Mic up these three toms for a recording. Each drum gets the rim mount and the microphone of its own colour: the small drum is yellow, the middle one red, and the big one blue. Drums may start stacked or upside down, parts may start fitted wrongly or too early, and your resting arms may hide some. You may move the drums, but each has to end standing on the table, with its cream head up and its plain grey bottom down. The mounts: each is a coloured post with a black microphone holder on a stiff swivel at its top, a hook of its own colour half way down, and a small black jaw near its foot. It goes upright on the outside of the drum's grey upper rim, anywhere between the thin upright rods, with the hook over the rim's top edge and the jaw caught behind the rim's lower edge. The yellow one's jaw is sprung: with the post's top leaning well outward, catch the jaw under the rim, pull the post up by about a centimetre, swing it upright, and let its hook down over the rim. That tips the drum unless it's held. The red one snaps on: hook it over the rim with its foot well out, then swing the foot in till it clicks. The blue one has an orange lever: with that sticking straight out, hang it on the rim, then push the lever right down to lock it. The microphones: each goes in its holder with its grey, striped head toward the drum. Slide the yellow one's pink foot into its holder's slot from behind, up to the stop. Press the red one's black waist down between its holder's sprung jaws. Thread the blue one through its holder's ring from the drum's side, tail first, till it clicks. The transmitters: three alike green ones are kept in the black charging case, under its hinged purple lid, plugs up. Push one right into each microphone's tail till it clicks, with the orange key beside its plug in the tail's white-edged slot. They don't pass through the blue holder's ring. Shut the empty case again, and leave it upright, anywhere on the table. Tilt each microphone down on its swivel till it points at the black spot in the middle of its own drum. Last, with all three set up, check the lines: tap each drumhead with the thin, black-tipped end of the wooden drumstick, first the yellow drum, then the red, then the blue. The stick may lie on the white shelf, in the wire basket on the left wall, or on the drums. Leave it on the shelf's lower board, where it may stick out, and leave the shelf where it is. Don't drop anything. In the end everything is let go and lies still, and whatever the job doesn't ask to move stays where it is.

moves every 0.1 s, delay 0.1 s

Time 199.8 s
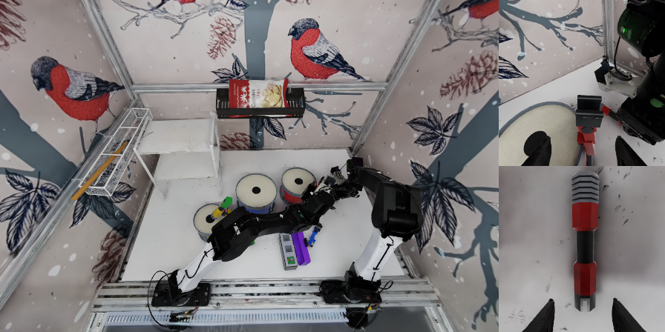C549 R606714385492597524597501525051 L575676375541525588587518454055

R500517509
R501512506
R501508503
R501506501500500500460
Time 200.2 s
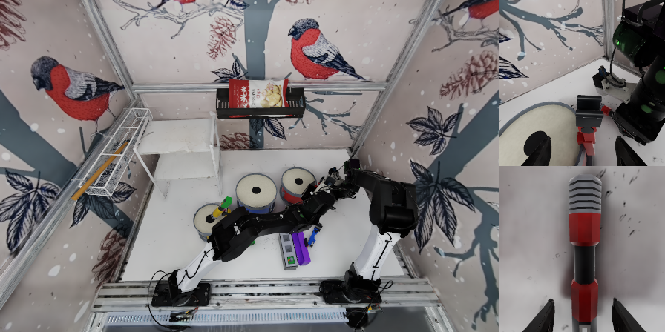C549 R606717387493596526597501525051 L575676375541525588587518454055

R501505500500500500460
R501505500500500500468
R501505500500500500479
R501505500500500500479
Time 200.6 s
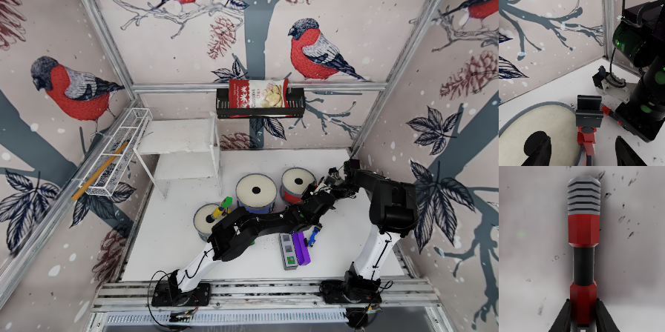C549 R606718387493596526597501525022 L575676375541525588587518454055

R501505499499500500479
R501499499
R501492499
R501486499
R501480499
R501481499
R501481501
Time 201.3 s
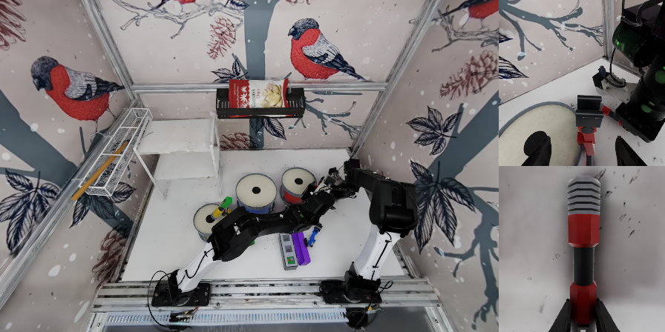C549 R606717386492597524597501525022 L575676375541525588587518454055

R501483503
R501483503
R502483504
R501483504
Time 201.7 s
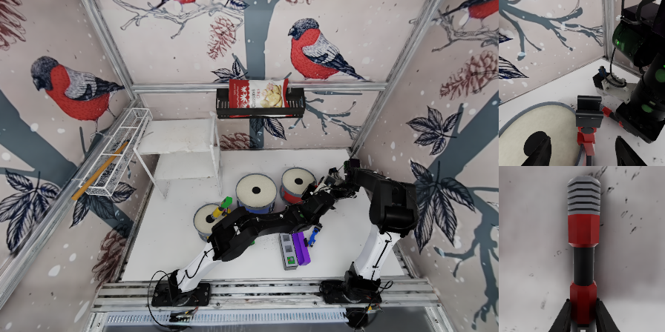C549 R606717386492597523597502525022 L575676375541525588587518454055

R502484505503500499490
R502487504503500499490
R501489503503500499490
R501492503
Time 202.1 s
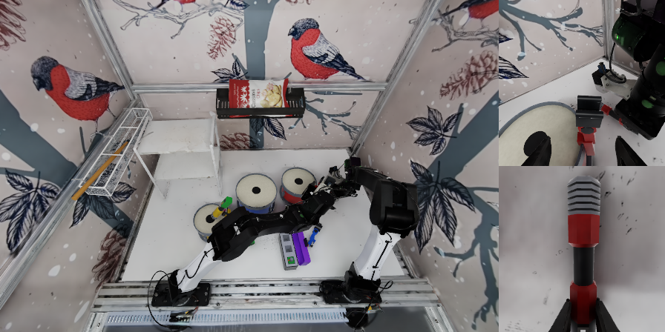C549 R606715386492597523597502525022 L575676375541525588587518454055

R501495503
R501499502
hold
hold
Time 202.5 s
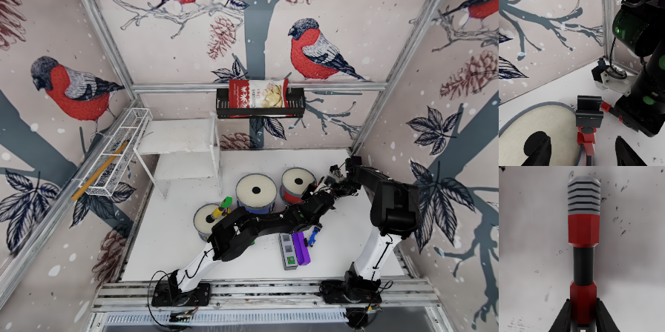C549 R606713387493597525597501525022 L575676375541525588587518454055

R499491503501498500490 L500502497498502499500
R498481505501497501490 L500504493495505499500
R496468508502492501490 L500507488491508499500
R493459509502488502490 L501503484489511498500
R490464505501487503490 L500496484489511497500
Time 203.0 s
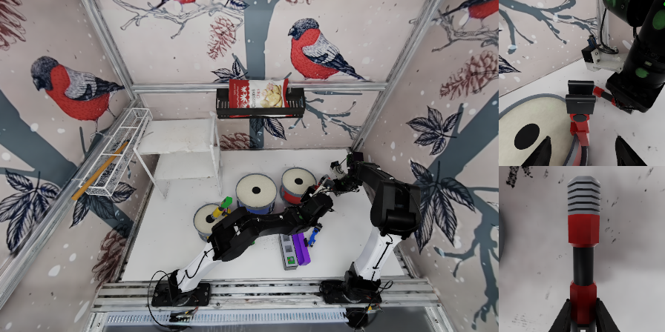C549 R606705391493596528596499529022 L576684372546532583583516447055

R486464501501484504490 L499488482488512495500
R483466496500482505490 L499482482488512494500
R483471495499483505490 L498479486490510494500
R482467493500480506490 L497480488491509494500
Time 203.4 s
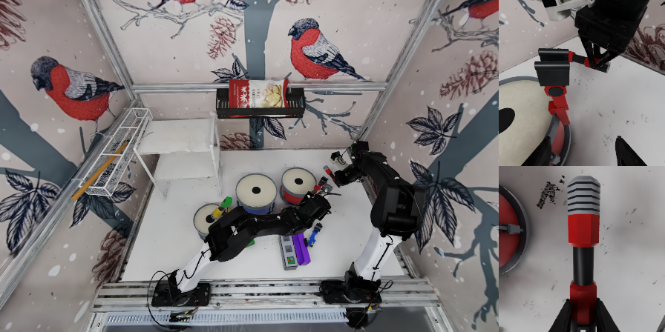C549 R605692394488595530591498542022 L576687367556540573577508437055

R480465490501478506490 L497484488491508495500
R482474489500482506490 L496484491493506496500
R481473485501481506490 L497481494495504497500
R479472480501478506490 L497478497498502497500
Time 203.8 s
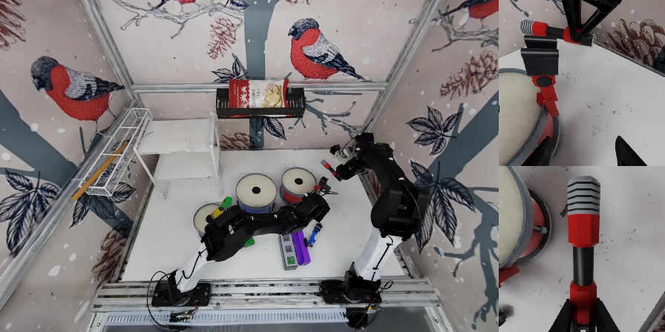C549 R601682393481593530583499556022 L576689364561545566573502431055

R477468474502475507490 L496476499499500497500
R477468472503475507490 L496474500500500496500
R481477475502480506490 L496474500500499496500
R482484476501483506490 L496475501501499497500
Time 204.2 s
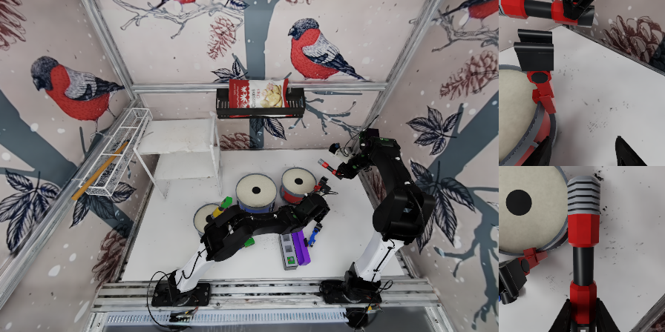C549 R597672387472592529569498572022 L576687364562545565572500431055

R484491477500485506490 L497484501
R485493478500486506490 L498496501
R486495479499488506490 L499505501
R488500482498491506490 L500506501
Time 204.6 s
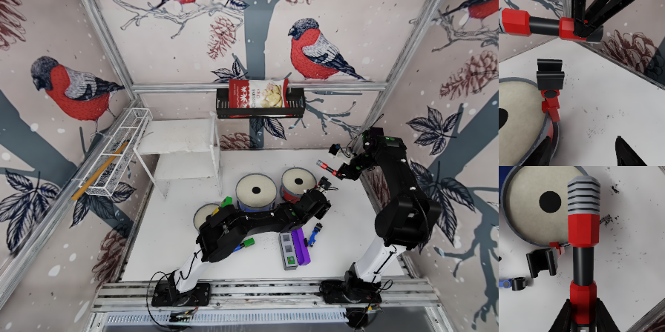C549 R594668383468591528560496580022 L575681364563542565572499431055

R489507483497492506490 L501505501
R489511485496493506490 L501504501
R490512485496494506490 L501503501
R490511487497495505490 L501503501
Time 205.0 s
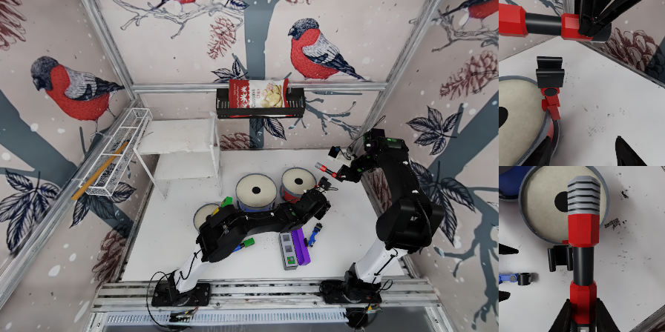C549 R592668380465590526554497584022 L575682364563543565572499431055

R489510487498495505490 L501503501
R490508490499495505490 L501503501
R492507494499496505490 L501503501
R493506497499497505490 L501503501
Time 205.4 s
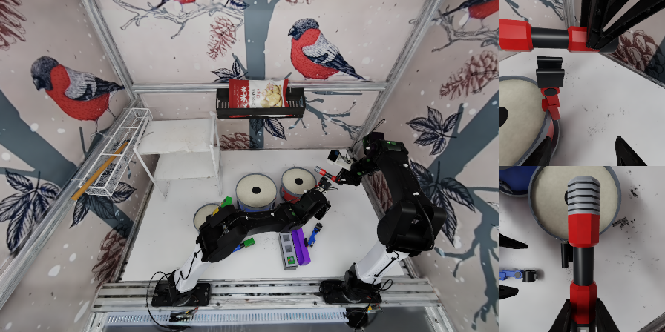C549 R591669377464590525552497585022 L575682364563543565572499431055

R493507497498498505490 L501503501
R493507497498498505490 L501503501
R493507497498498505490 L501503501
R494505497498499504490 L501502501
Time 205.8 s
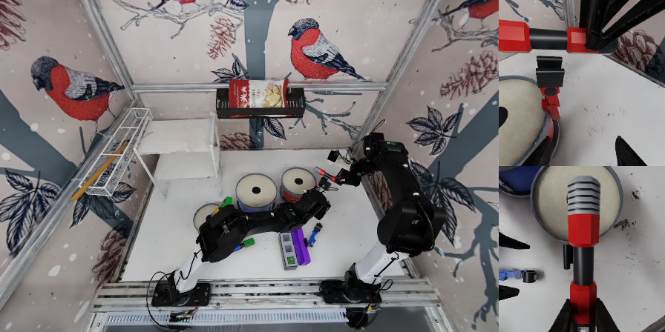C549 R591670377463590524551498586022 L575682364562543565572500431055

R496503499499499503490
R498502500
R499502500 L501497500
R500502500 L501498500
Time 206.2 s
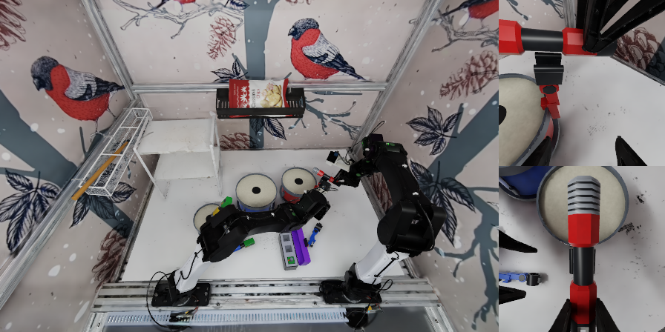C549 R589670376460589523550500587022 L575683364562544565572500431055

R501502500
R501502500
R501502500
R501502500
hold
R501502500
R501502500
R501502500
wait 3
R501505499500501500490
R501508498
R501506498
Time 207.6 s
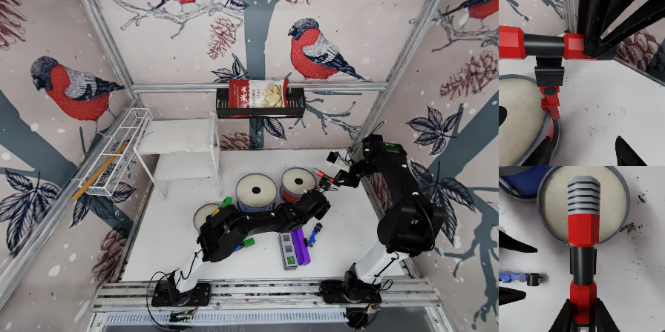C549 R589673376460589522550502586022 L575683364562544565573500431055

hold
R500498502503501500490
R499502502
R498506501
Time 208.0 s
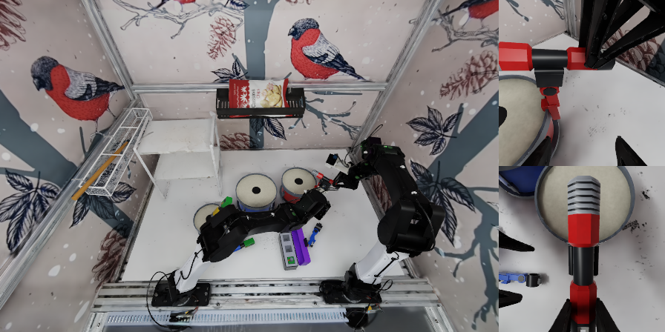C549 R590674376459588523551501586022 L575682364562543565573500431055

R497509500
R498509500
R499507500
R499506501
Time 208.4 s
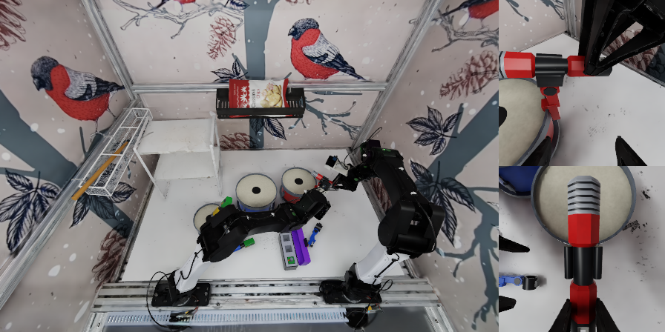C549 R590677376459588523551501586022 L575682364562543565573500431055

R499506501
R499504500
R499503500
R499500500
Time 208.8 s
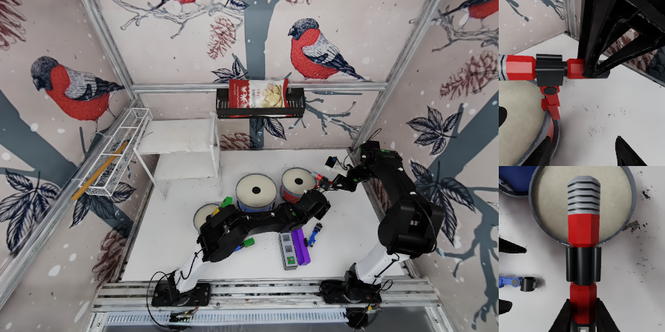C549 R589677376459588524551500586022 L575682364562543565573500431055

R500498499
R500498499
R500498499
R500498499
R500498499
R500498499
R500498499
R500498499
R500498500
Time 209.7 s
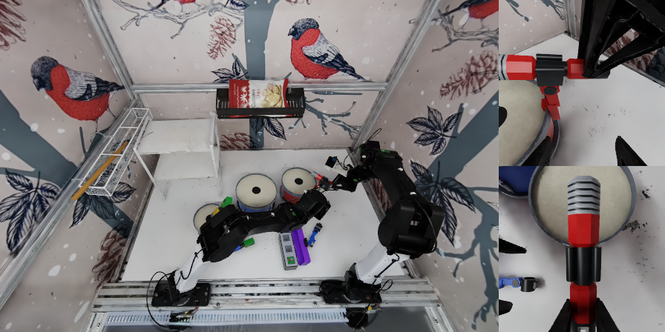C549 R589677376459588524551501586022 L575682364562543565573500431055

R500498500
R500498500
R500498501
R500498501
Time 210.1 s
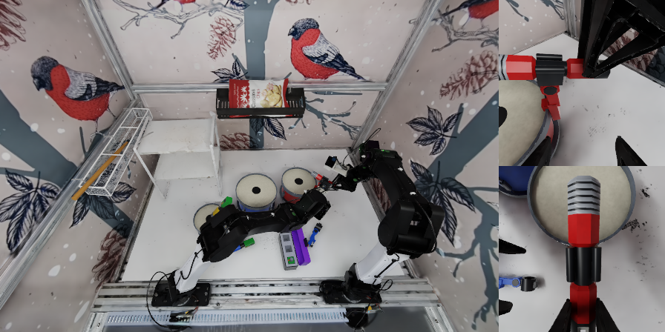C549 R589677376460588524552500586022 L575682364562543565573500431055

R500498501
R500498501
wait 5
R500499500501500500530 L493497492499504502500
R500499500501500500530 L487495484498507504500
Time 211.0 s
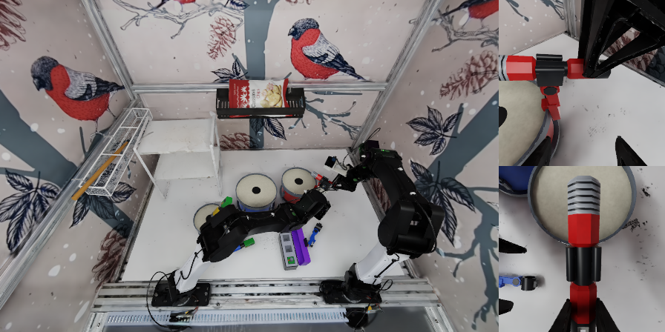C549 R589677376460589524552500586026 L575682364562543565573500431055

R500499500501500500525 L478494472496511508495
L470488463496514510495
L471480463496514509500
R503493498 L470480461496516509500
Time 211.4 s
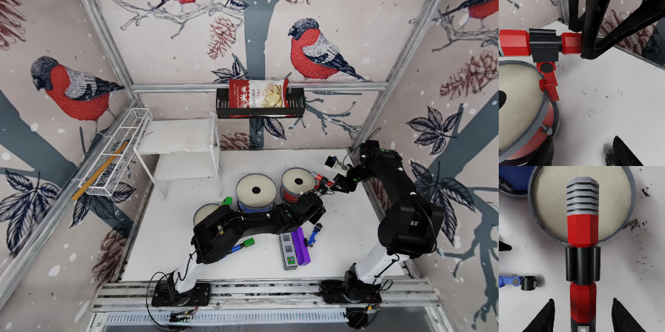C549 R589677376460589524552500586050 L569683357564551558566502425051

R506487496 L469489459495517512500
R507484495 L468500459495516514500
R508482493 L467506456494517515493
R509482491 L465508453494518515493
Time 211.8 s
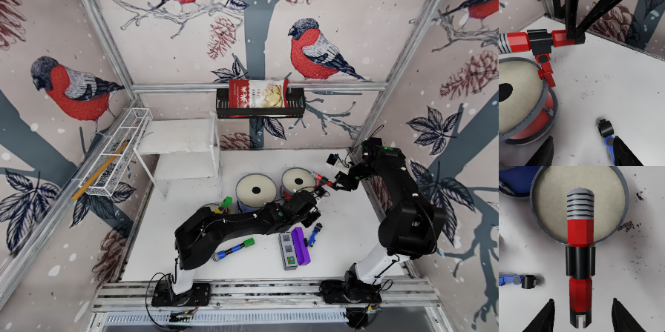C549 R591672376461588526552498586050 L562679349566558548556504418048

R508484490 L466507454494517514500
R505491491497500501500 L465507453494517514500
R502499492496499502500 L465508452494518514500
R500503493496499502500 L465511454494517513500
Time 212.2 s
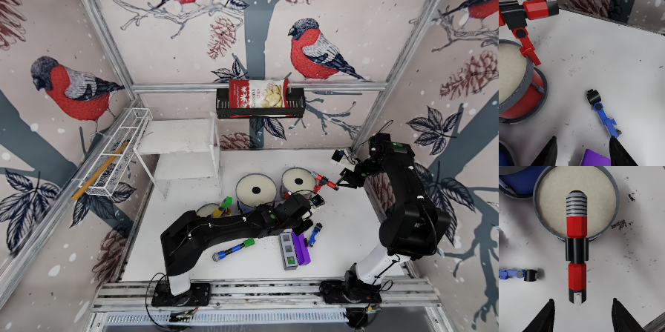C549 R593667375461588526552497585050 L554680338565567536544506410045

R500503496497499502500 L464514453493518514500
R500503498 L462516453493518514500
R500503499 L463516454493517514500
R500504499 L463517454493517514500
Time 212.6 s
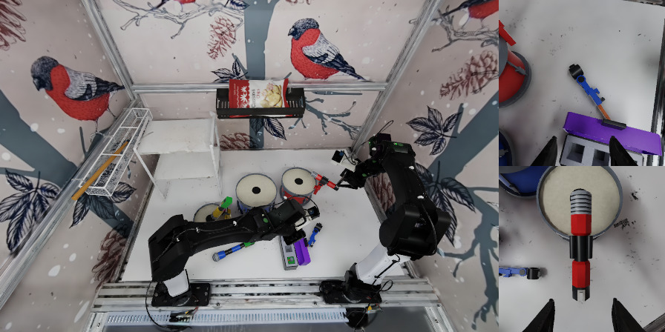C549 R593667374461589525551498586050 L547682327561575524530506405045

R499504500 L465517457493516513500
R499504500 L467518461494514512500
R499504500 L469516466494512510500
R500504501 L474513471495510508500
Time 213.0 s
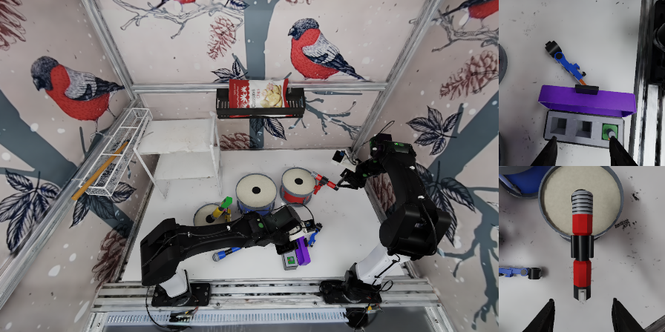C549 R593667374460588525551499586050 L541686319556581514519504402045

R500503501 L479512476496508507500
R500502500 L482512479496507506500
L484513480496507506500
L484513482496506506500
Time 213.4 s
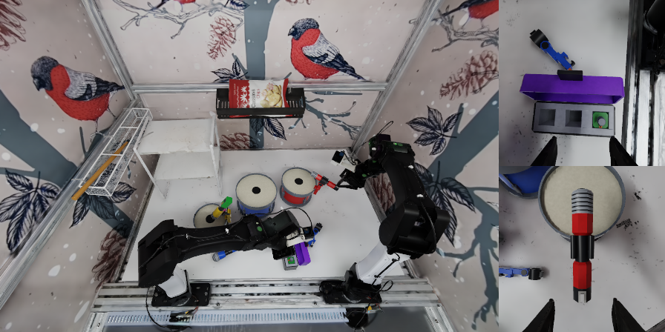C549 R593668374460588524551500586050 L539689315554583511514504401045

L484513482496506505500
L484515482496506506500
L484516482496506506500
L487511484496505505500
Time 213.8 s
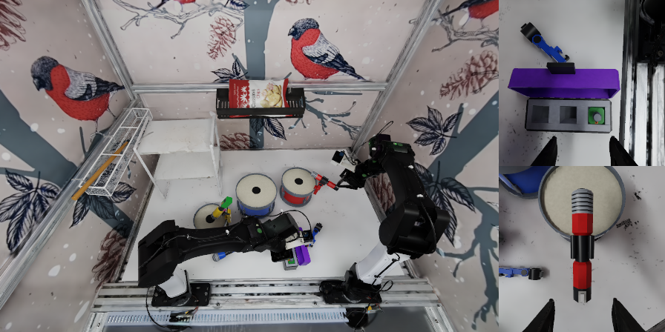C549 R593668374460588524551500586050 L538690314553584509512503401045

L487510485496504504500
L487509487496504504500
L487509487496504504500
L488508488496504504500
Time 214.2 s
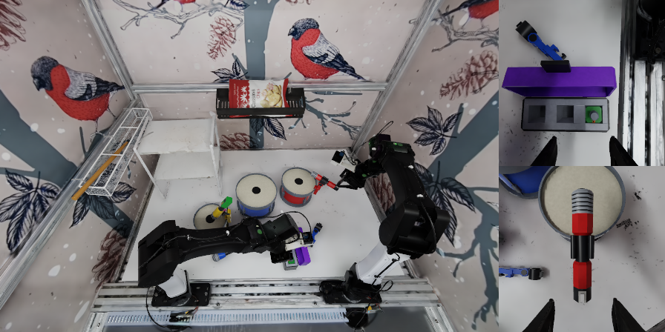C549 R593668374460588524551500586050 L538691313553585508511503401045

L488508488497503504500
L489506490497503503500
L491503493498502502500
L495498496
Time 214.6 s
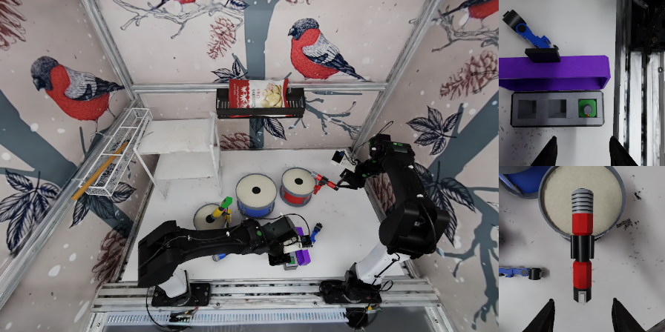C549 R593668374460588524551500586050 L535694310550587504508500400045

L498496499
L500498500
hold
hold
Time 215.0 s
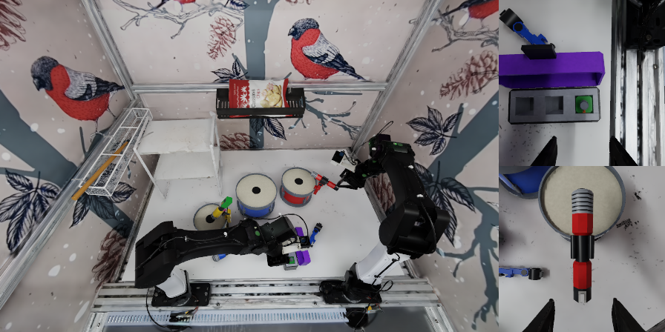C549 R593668374460588524551500586050 L535693310550586504507500400045

hold
L505509501
L510518501500499501500
L515527501
L519535502500498502500
L519534503501497502500
L519530505501497500500
